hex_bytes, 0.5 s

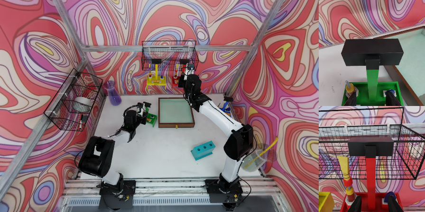R 154 493 662, -1 4 100, 100 4 1, 32. L -112 736 555, 34 35 88, 93 0 -36, 33. Camera 885, -1 77 64, 100 1 0

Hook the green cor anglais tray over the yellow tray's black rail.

7FE7FD805800800800A50800800800800800800A34
